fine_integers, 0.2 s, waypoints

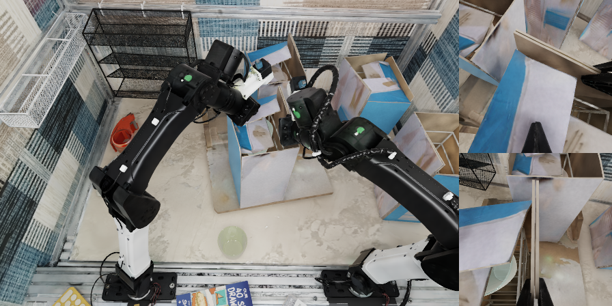R 329 -107 311, 78 15 -61, 18 -98 0, 6. L 355 -15 326, 36 -58 -73, -83 -56 3, 0. Camera -138 40 861, 56 1 -83, -1 -100 -2
32940,-10741,31085,-27323,-2508,-13540,613,35495,-1478,32624,23259,-12133,8876,0

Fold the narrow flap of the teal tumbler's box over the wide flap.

32823,-10524,30992,-27295,-2647,-13449,0,35030,-1017,31047,24711,-11456,7887,0
